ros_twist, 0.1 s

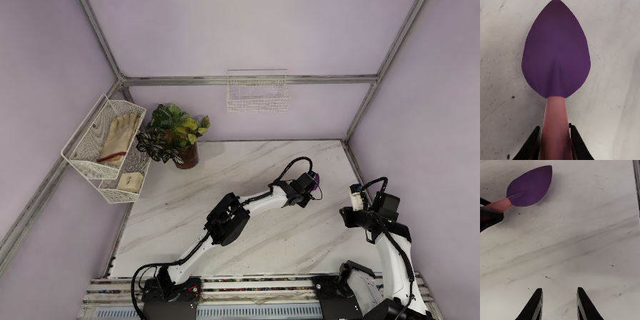R 236 -353 131, 63 6 -77, 8 -100 -1, 32. L 354 -216 61, 46 -44 -77, -68 -73 1, 26. Camera -117 63 888, 63 -1 -77, -2 -100 0

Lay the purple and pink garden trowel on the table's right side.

right_twist: {linear: {x: 0.000, y: 0.000, z: 0.000}, angular: {x: 0.00, y: 0.00, z: 0.00}}
right_gripper: {position: 0.032}
left_twist: {linear: {x: -0.018, y: -0.025, z: -0.066}, angular: {x: 0.06, y: 0.03, z: 0.01}}
left_gripper: {position: 0.019}
